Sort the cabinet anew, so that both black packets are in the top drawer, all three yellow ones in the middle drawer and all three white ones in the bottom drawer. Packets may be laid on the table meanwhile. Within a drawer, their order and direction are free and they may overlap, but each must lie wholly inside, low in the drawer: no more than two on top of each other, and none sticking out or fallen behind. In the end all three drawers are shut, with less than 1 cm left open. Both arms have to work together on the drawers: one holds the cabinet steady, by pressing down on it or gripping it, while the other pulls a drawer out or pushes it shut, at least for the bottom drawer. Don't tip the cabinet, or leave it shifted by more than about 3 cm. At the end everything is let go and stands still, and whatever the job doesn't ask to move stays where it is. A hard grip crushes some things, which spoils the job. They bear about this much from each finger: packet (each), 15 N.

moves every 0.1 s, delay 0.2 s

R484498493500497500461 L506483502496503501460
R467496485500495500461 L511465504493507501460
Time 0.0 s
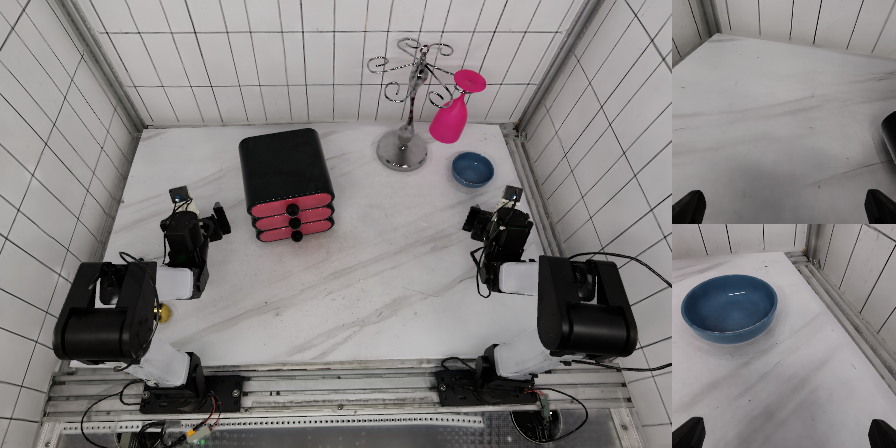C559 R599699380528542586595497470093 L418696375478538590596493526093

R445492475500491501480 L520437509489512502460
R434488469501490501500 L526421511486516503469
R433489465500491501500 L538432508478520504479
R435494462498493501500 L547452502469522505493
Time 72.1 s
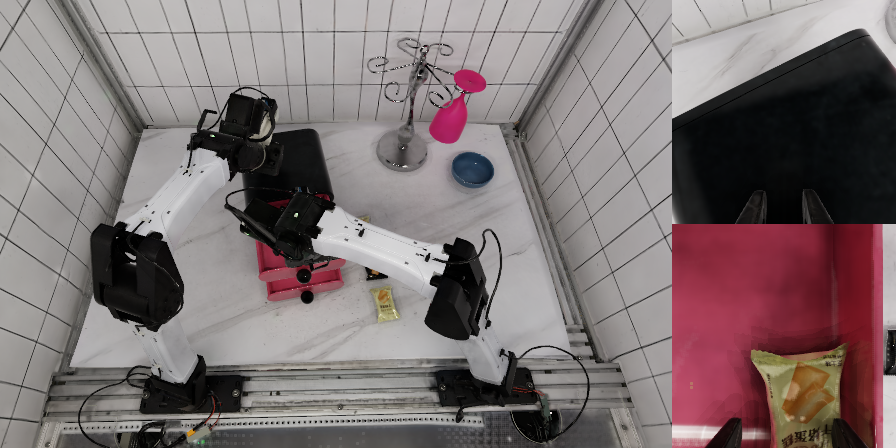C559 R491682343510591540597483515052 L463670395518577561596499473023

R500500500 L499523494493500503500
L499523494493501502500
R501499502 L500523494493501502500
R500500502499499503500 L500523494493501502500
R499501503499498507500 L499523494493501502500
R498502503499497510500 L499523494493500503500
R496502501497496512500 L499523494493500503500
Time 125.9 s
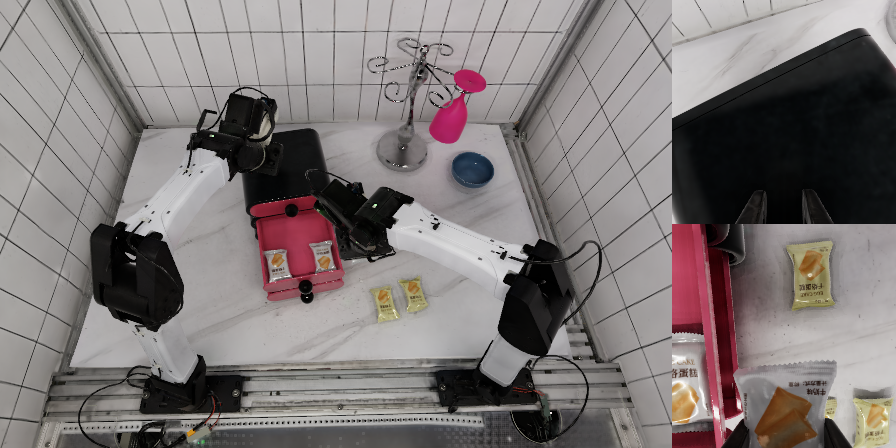C559 R519689348499595532599496516039 L463670395517577561596499474023

R498541525513494507500 L500523494493501502500
R492536524513495508500 L500523494493501502500
R490529521511496507500 L500523494493501502500
R492524517508497506500 L499523494493501503500
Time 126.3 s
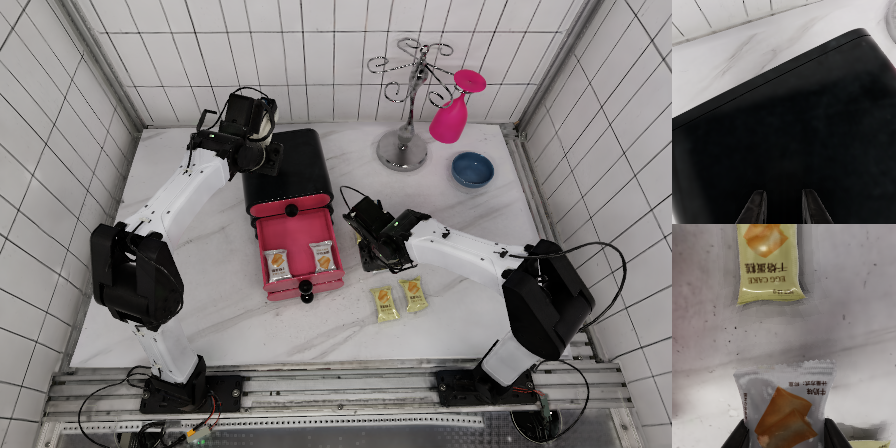C559 R526706349498595532598496519039 L463670395517577561596499474023

R492514515507498505500 L499523494493501503500
R493508513507499505500 L499523494493501503500
R494501511507499504500 L500523494493500502500
R496497510507499503500 L500523494493501502500
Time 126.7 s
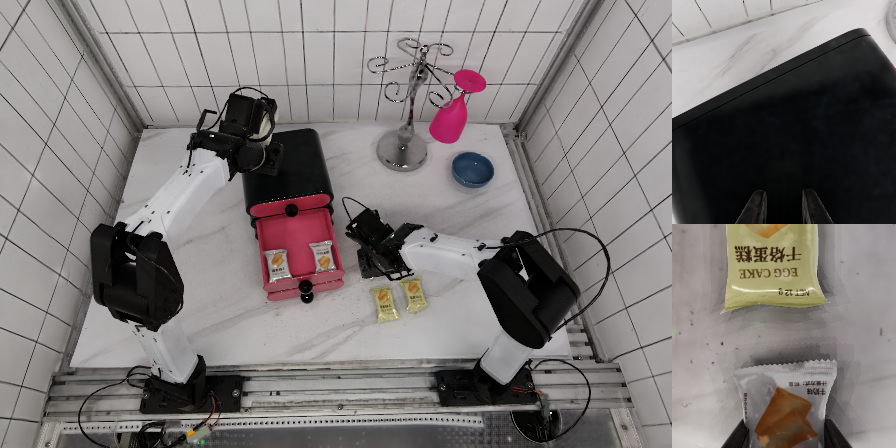C559 R525716350495595532598498521039 L463670395517577561596499474023

R497494510506499502500 L500523494493501502500
R498495509505499502500 L499523494493501503500
R499495508505499501500 L500523494493501503500
R499495508505499501500 L499523494493501503500
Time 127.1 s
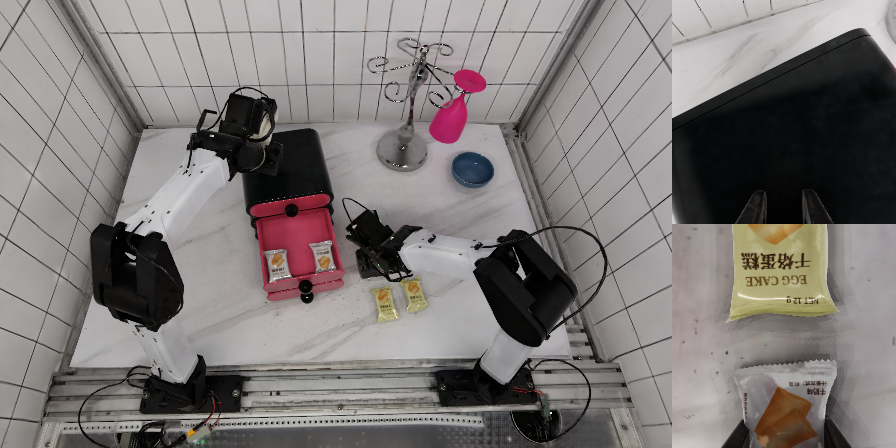C559 R524717351493594533598500521039 L463670395517577561596499474023

R499495507505499501500 L499523494493500502500
R501495506504500501500 L500523494493501502500
R501495505503500500500 L500523494493501502500
R501495504 L499523494493501503500
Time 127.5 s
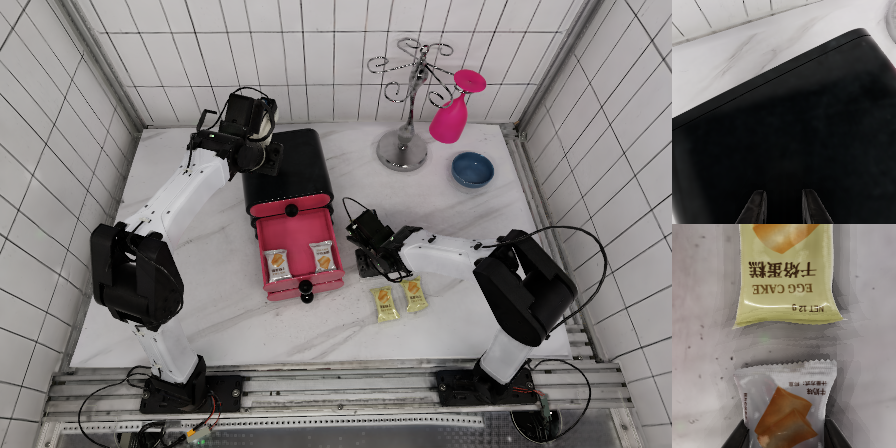C559 R523717352491593535597501522039 L463670395517577561596499474023

R500495502 L499523494493500503500
R500495501 L499523494493501503500
R499496501 L500523494493501502500
R499497500 L500523494493501502500
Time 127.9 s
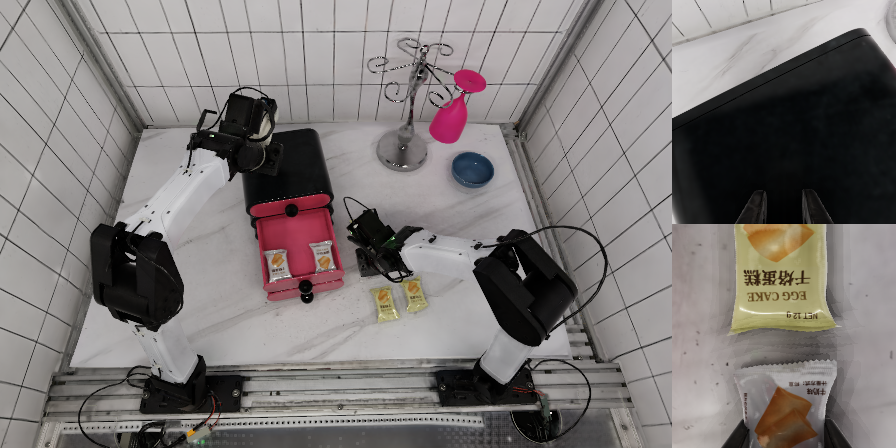C559 R524717353492593536597500522039 L463670395517577561596499474023

L500523494493501502500
L499523494493501503500
L499523494493501503500
R500499499500500500514 L499523494493500503500
R500499499500500500514 L500523494493500502500
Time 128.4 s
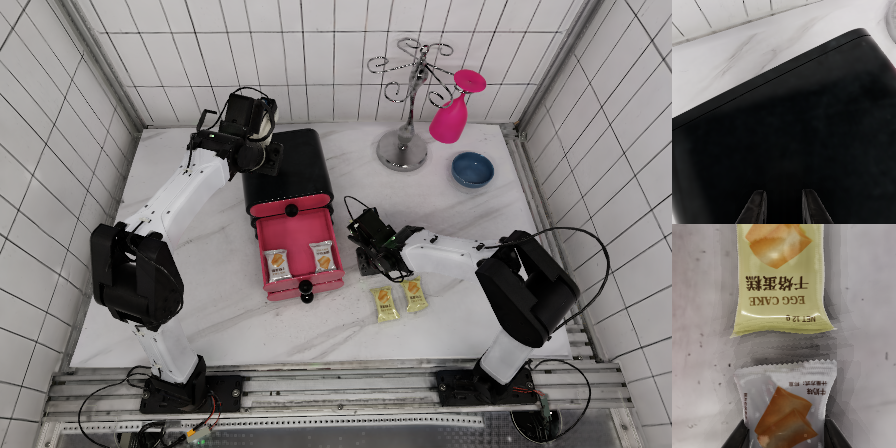C559 R524716353491592537598500522039 L463670395517577561596499474023

R500499499500500500509 L500523494493501502500
L500523494493501502500
R500486499 L500523494493501502500
R499470499 L499523494493501503500
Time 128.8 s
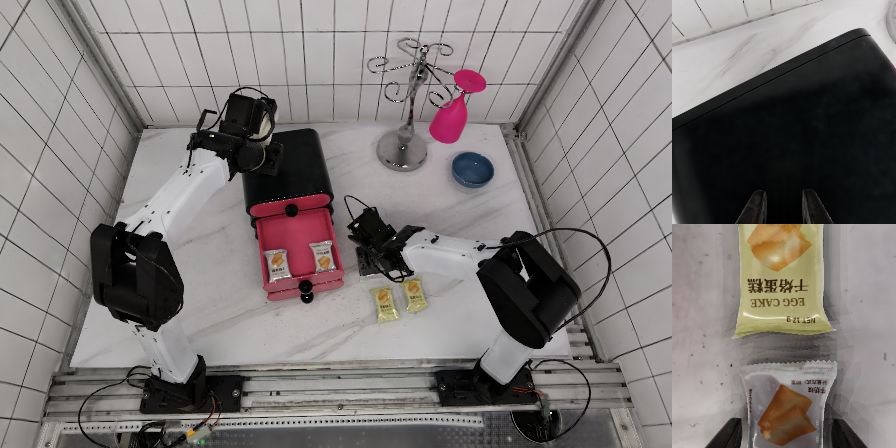C559 R524716353491592538598500522052 L463670395517577561596499474023

R494447499 L499523494493501503500
R488430499 L499523494493501503500
R481427493 L500523494493500502500
R477434484497501496500 L500523494493500502500
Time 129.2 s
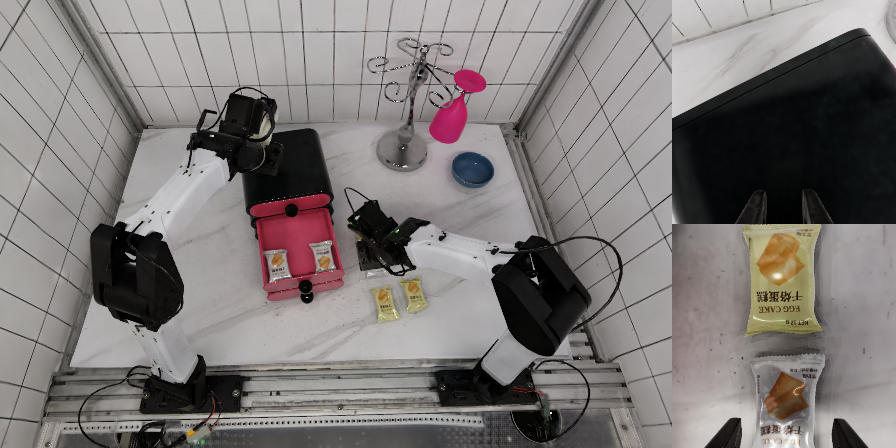C559 R523706354490592539598501522052 L463670395517577561596499474023

R467458475496503491500 L500523494493501502500
R460480471495505488500 L500523494493501502500
R460507470494507485500 L499523494493501503500
R466519474495508484500 L499523494493501503500
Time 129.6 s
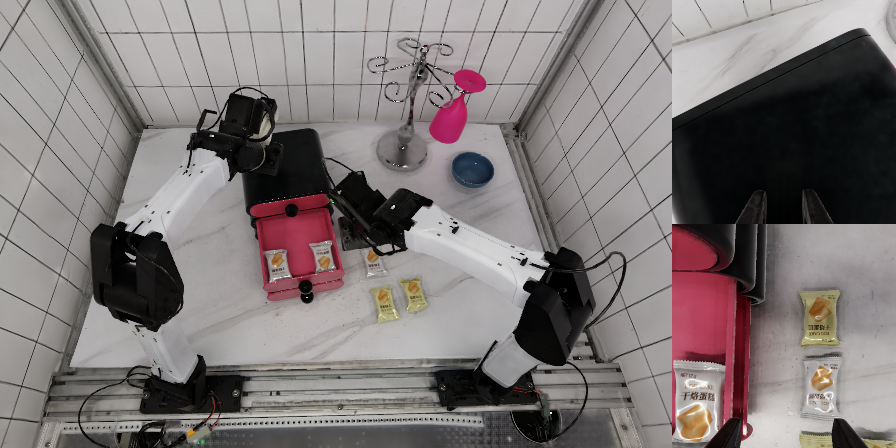C559 R510680352487589543597503524052 L463670395517577561596499474023

R475517481497509486500 L499523494493501503500
R479511486499509489500 L500523494493500502500
R486507491500507492500 L500523494493500502500
R492508493500506492500 L500523494493501502500
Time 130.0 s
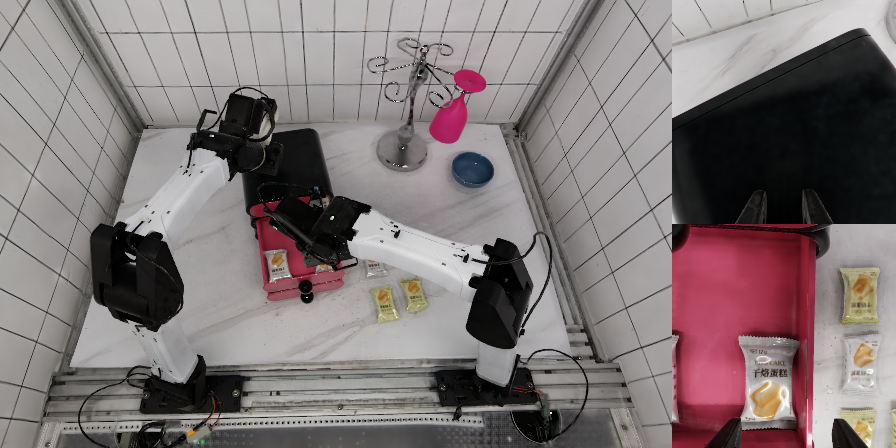C559 R496683344498591540597493521052 L463670395517577561596499474023

R499508495499504493500 L500523494493501502500
R501508497499503494500 L500523494493501503500
R502508498499502495500 L499523494493501503500
R501508498500501496500 L499523494493501503500
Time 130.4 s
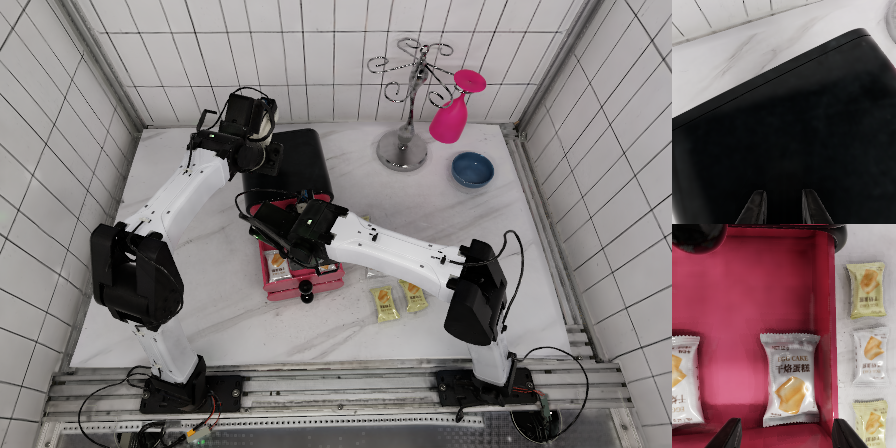C559 R492682342503591541598490517052 L463670395517577561596499474023

R499509499500501496500 L500523494493501502500
R499509499500501496500 L500523494493501502500
R499508499499500497500 L499523494493500503500
R500505499 L499523494493501503500
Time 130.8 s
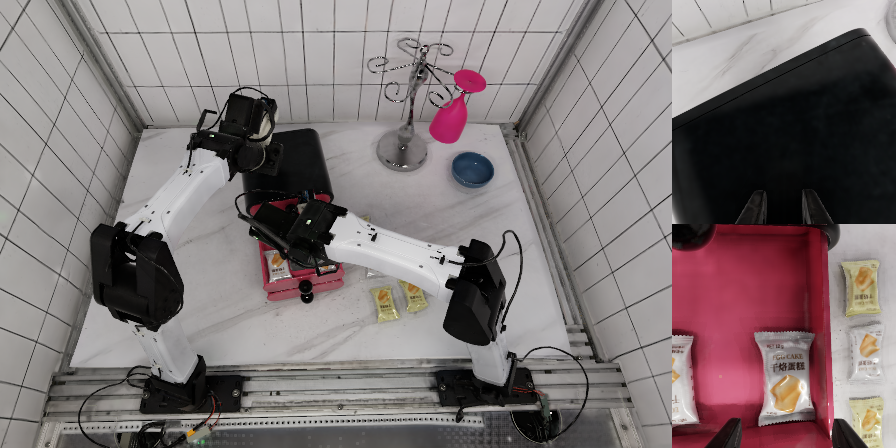C559 R492683342505591541598487515052 L463670395517577561596499474023

L500523494493501502500
L500523494493501502500
L500523494493501502500
R499502501 L499523494493500503500
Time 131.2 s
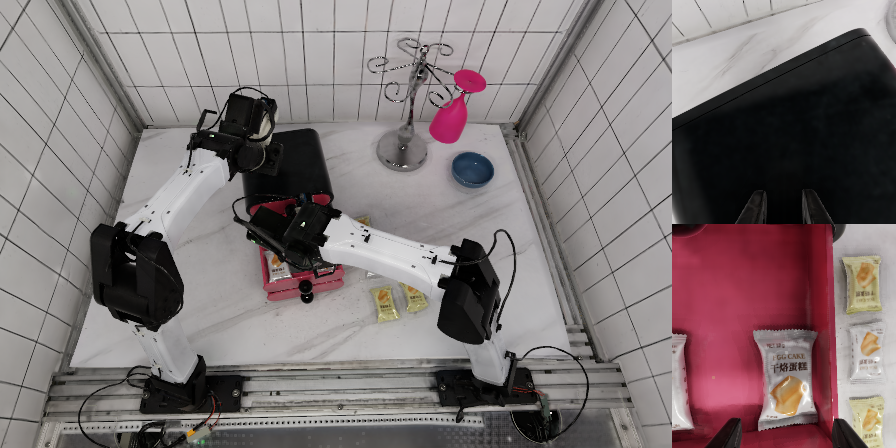C559 R492685342507591541598486515052 L463670395517577561596499474023

R499505502 L500523494493501503500
R499506503 L500523494493501502500
R499509503 L500523494493501502500
R499512504 L500523494493501502500
R500513504 L499523494493501503500
R501515505 L499523494493501503500
R501516505 L500523494493501503500
R501515504 L500523494493500502500
R501516505 L500523494493501502500
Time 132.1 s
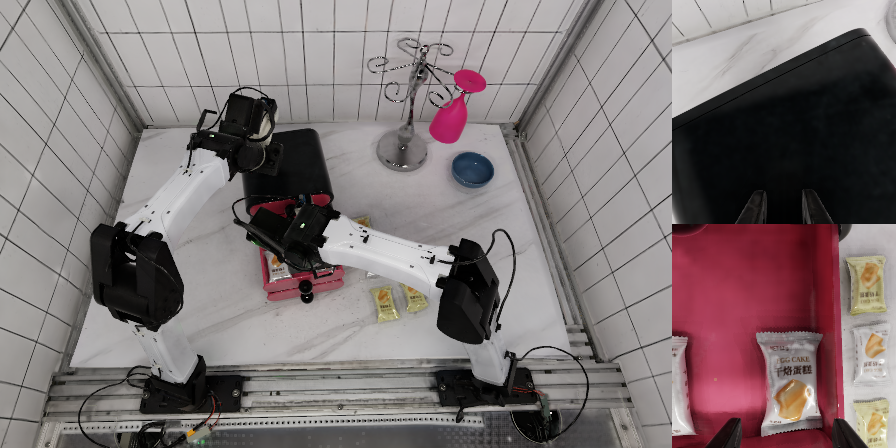C559 R491686342506591541598486515052 L463670395517577561596499474023

R501516505 L500523494493501502500
R501515505 L500523494493501503500
R502515506 L500523494493501503500
R502516507 L499523494493500503500
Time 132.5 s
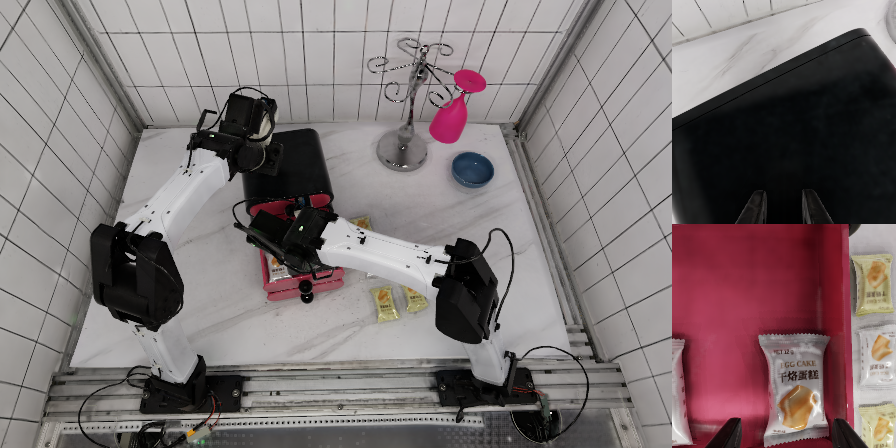C559 R491689342506591541598486516052 L463670395517577561596499474022

R503515506 L500523494493501502500
R505516507 L500523494493501502500
R506516506 L500523494493501502500
R506515506 L500523494493501503500
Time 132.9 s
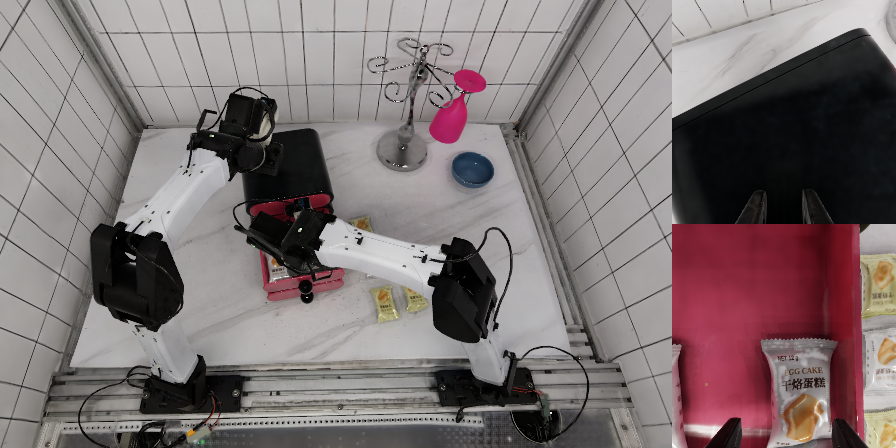C559 R491691343506591541598486516052 L463670395517577561596499474022

R505513506 L499523494493501503500
R504513505 L499523494493501503500
R504513505 L500523494493501502500
R502512504499498504500 L500523494493501502500
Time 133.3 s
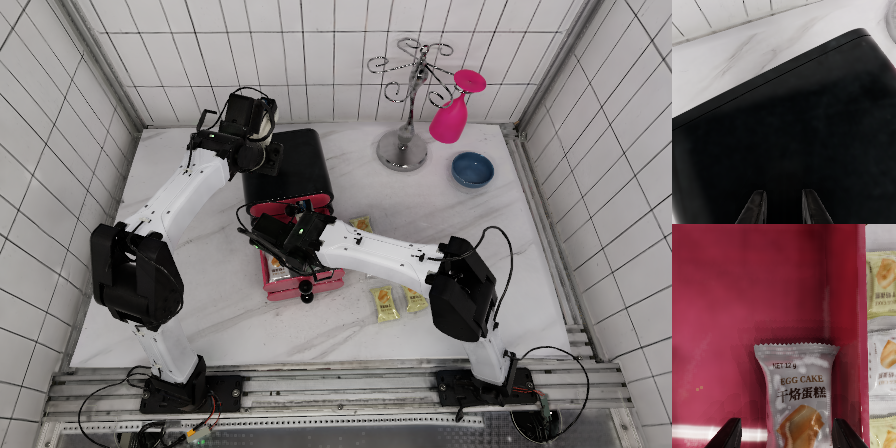C559 R491694344507591541598486516052 L463670395517577561596499474022

R499511504498496508500 L500523494493501503500
R496508502498495511500 L499523494493501503500
R500500500500500500500 L499523494493501503500
R500500500500500500500 L500523494493501502500
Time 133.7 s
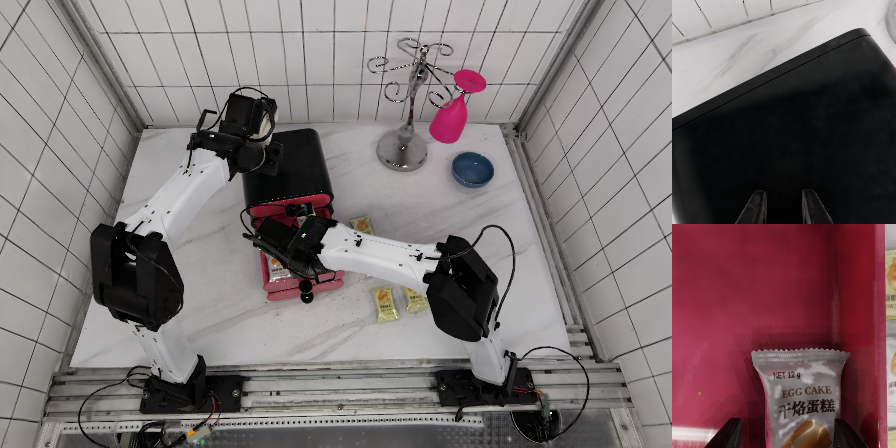C559 R492698345503591541598489517052 L463670395517577561596499474022

R501499501 L500523494493501502500
R502502500 L499523494493500503500
R502502500 L499523494493501503500
R500503500499499503500 L500523494493501502500
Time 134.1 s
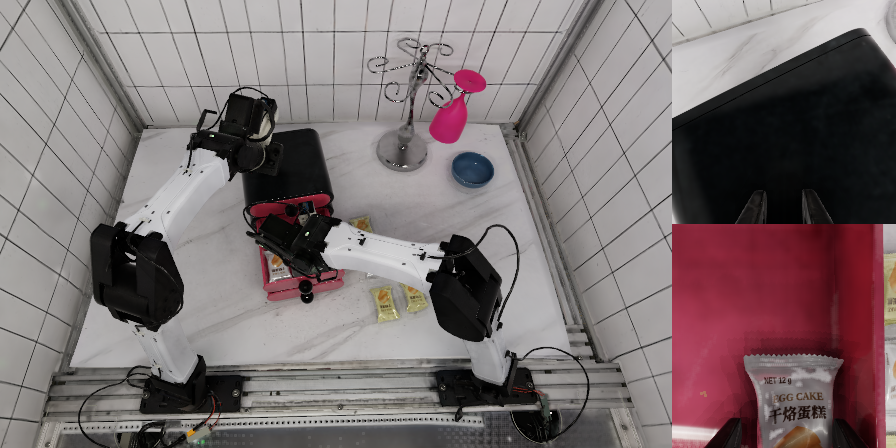C559 R492697345503591541598489517052 L463670395517577561596499474022

R498504499498497506500 L500523494493501502500
R497505498496496509500 L500523494493501502500
R494502498495495512500 L499523494493501503500
R494502497495495510500 L500523494493501503500
R496501497496496508500 L500523494493501502500
R496501497497497506500 L499523494493500502500
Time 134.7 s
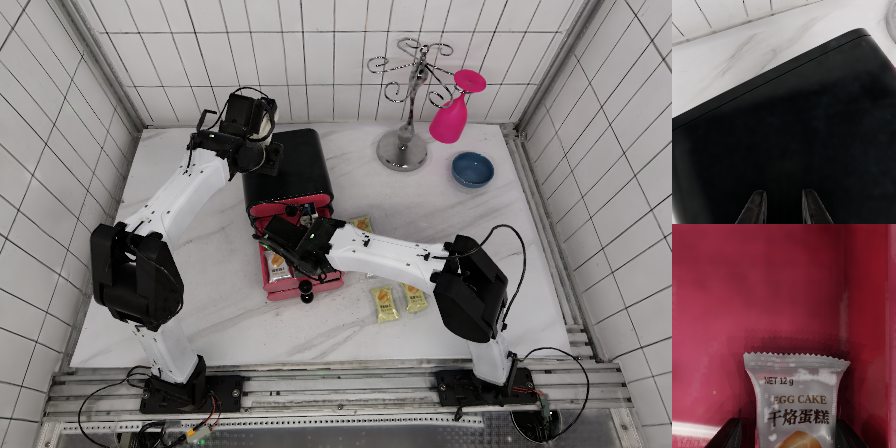C559 R491698345498591541598494519052 L463670395517577561596499474022

R498500497497498504500 L500523494493501503500
R499500497497498503500 L500523494493501503500
R500500497497498503500 L500523494493501502500
R501500498498498503500 L500523494493501502500
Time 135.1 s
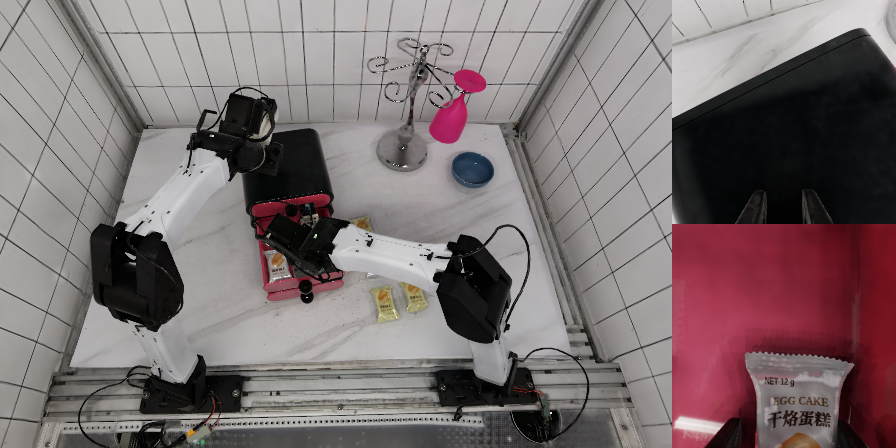C559 R490699345495592539598497520052 L463670395517577561596499474022

R501500498 L500523494493501502500
L499523494493501503500
L499523494493500503500
L500523494493501502500
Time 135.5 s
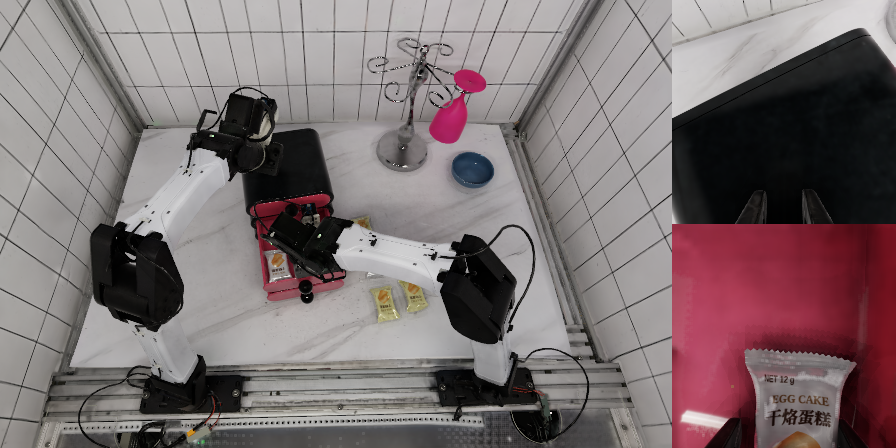C559 R490699344491592537598500522052 L463670395517577561596499474022

L500523494493501502500
L500523494493501502500
L499523494493501503500
L499523494493501503500
L500523494493501502500
R501499500500500499495 L500523494493501502500
R501499500500500499495 L499523494493500503500
R500499500500500500495 L500523494493501503500
R500499501500500500495 L500523494493501502500
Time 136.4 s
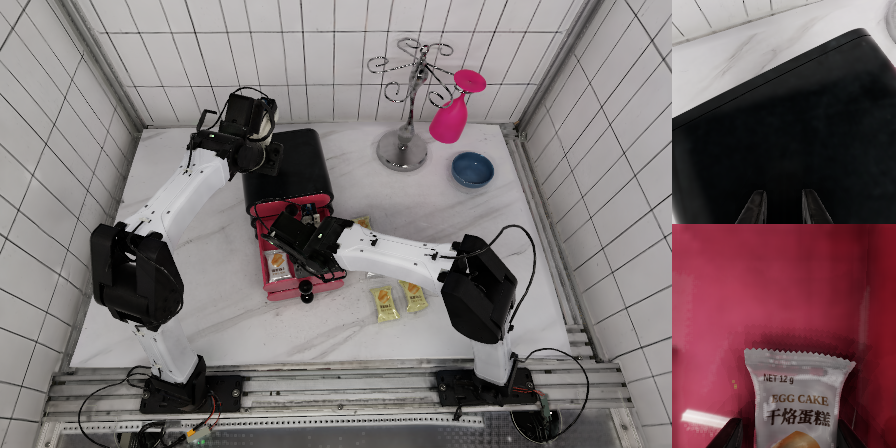C559 R490699344491592537598501522048 L463670395517577561596499474022

R500499501500500500495 L500523494493501502500
R500499501500500500495 L500523494493501502500
R500499501500501500495 L500523494493501503500
R500499501500501500495 L500523494493501503500
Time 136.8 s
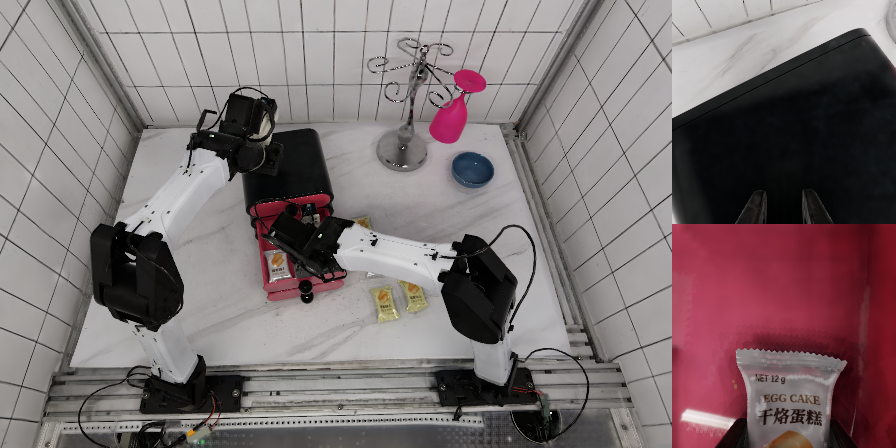C559 R490699344491592537597501522043 L463670395517577561596499474022

L499523494493501503500
L500523494493501502500
L500523494493501502500
L500523494493501502500
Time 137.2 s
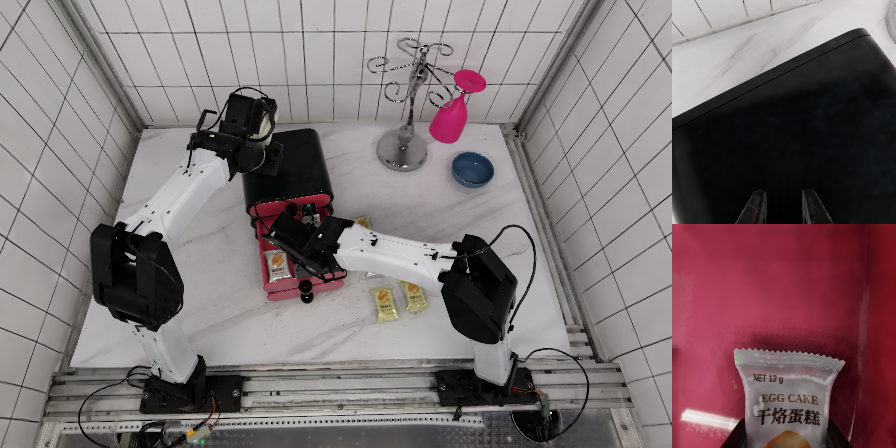C559 R490699344491592537597501522040 L463670395517577561596499474022

L499523494493501503500
R498500501 L499523494493500503500
R498500501 L499523494493500503500
R498500501 L500523494493501502500
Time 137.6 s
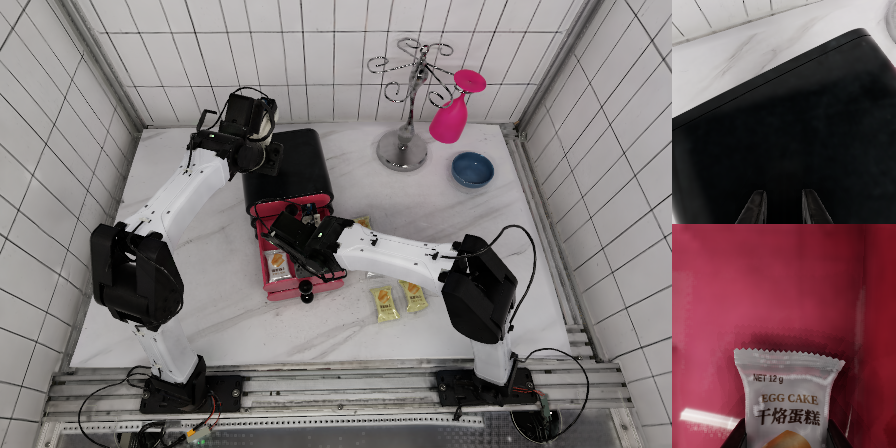C559 R490699344492593537598500522039 L463670395517577561596499474022

R498500501 L500523494493501502500
L500523494493501502500
L500523494493501502500
L499523494493501503500
R499484501 L499523494493501503500
R499468501 L500523494493501503500
R508450502 L500523494493500502500
R521441502 L500523494493501502500
R550459505 L500523494493501502500
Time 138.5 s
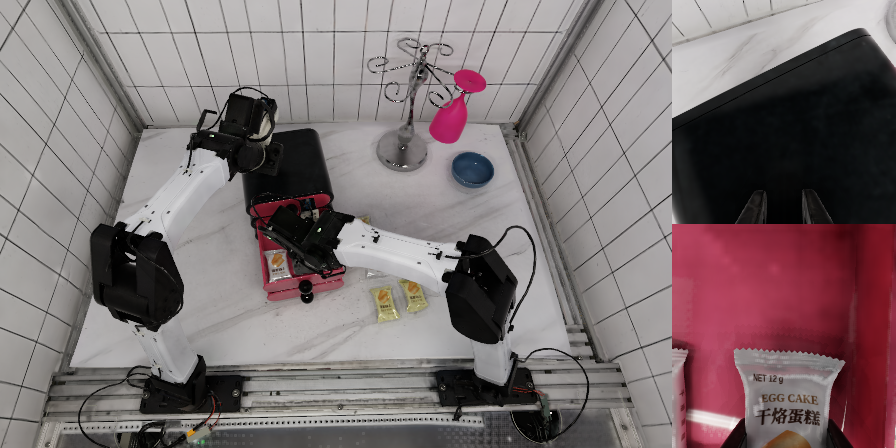C559 R488691345490592538598502522039 L463670395517577561596499474022

R571476509 L500523494493501503500
R582501510499498497500 L500523494493501503500
R578517510500496497500 L499523494493500502500
R562534511502494500500 L500523494493501502500
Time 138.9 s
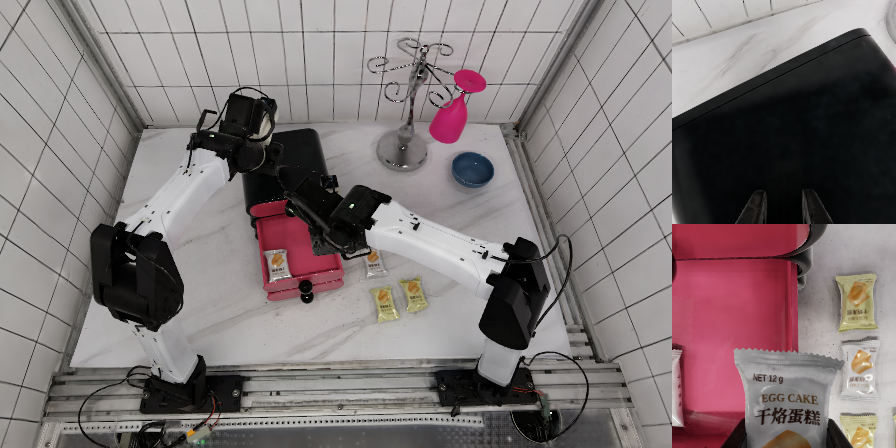C559 R504680348492592538598502518039 L463670395517577561596499474022

R551543514503493502500 L500523494493501502500
R542547517505493503500 L499523494493501503500
R536547520507493504500 L500523494493501503500
R526543518507493505500 L500523494493501503500
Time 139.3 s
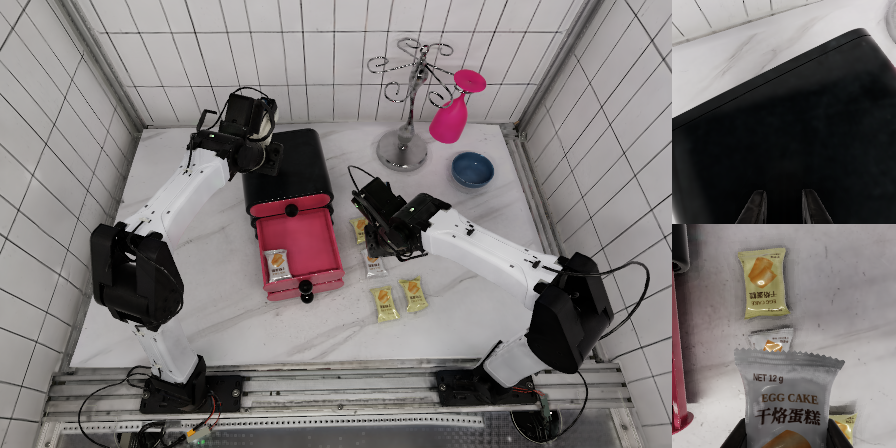C559 R532694352497593535599497516039 L463670395517577561596499474022

R518539515507493505500 L500523494493501502500
R506532512506493505500 L500523494493501502500
R499530508504493504500 L500523494493501502500
R495525505502495504500 L500523494493501503500
